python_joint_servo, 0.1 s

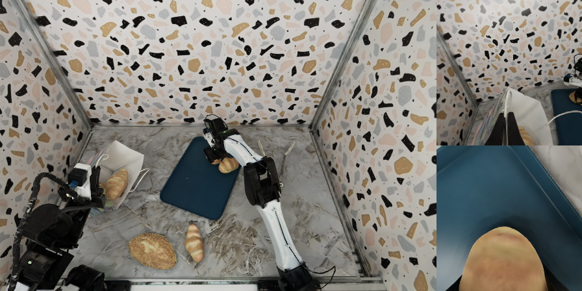R joints 23 150 132 -48 -5 -8, 544 -63 18, 35 22 -91, 52 -85 -1, 61. L joints -19 23 33 -8 -15 16, 238 265 335, 100 -8 4, -6 -96 -27, 3. Camera -137 -64 879, 65 -2 -76, -1 -100 1
right.servo_j([0.400, 2.622, 2.299, -0.838, -0.079, -0.135])
right.gripper.move(0.061)
left.servo_j([-0.334, 0.407, 0.580, -0.137, -0.255, 0.276])
left.gripper.move(0.003)

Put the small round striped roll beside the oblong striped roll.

right.servo_j([0.401, 2.611, 2.324, -0.869, -0.086, -0.131])
right.gripper.move(0.056)
left.gripper.move(0.000)
